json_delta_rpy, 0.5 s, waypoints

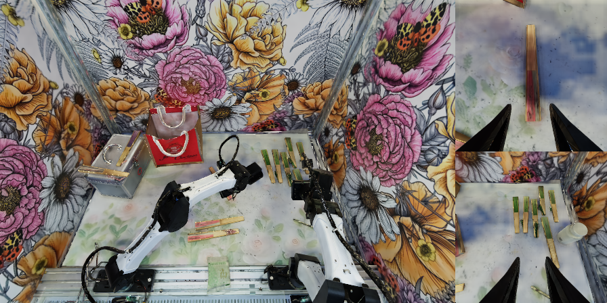R 299 -345 166, 76 -2 -65, -2 -100 1, 39. L 352 -59 58, 43 25 -87, 48 -88 -1, 59. Camera -134 -59 878, 65 -1 -76, -1 -100 0

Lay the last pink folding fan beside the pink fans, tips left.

{"right": {"position": {"x": -5.4, "y": 4.4, "z": 8.0}, "rotation": {"roll": 0.6, "pitch": -1.4, "yaw": 1.0}}, "left": {"position": {"x": 0.1, "y": 0.1, "z": 0.1}}}
